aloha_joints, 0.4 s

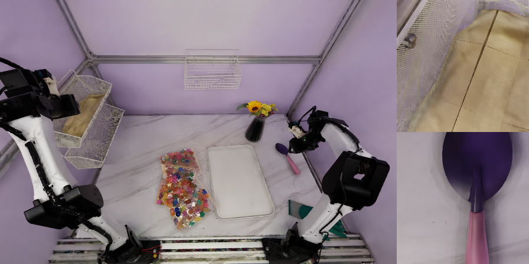R joints -21 110 92 -62 -4 -31, 389 -426 112, 20 1 -98, 20 -98 3, 42. L joints 32 103 132 -68 9 7, 399 518 391, 73 27 -63, 34 -94 -1, 54. Camera -54 58 795, 64 -1 -77, -1 -100 1
[0.550, 1.805, 2.299, -1.183, 0.153, 0.127, 0.59, -0.364, 1.913, 1.613, -1.075, -0.076, -0.544, 0.46]

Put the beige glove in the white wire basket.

[0.560, 1.819, 2.326, -1.211, 0.177, 0.145, 0.58, -0.389, 2.022, 1.787, -1.283, -0.043, -0.615, 0.45]
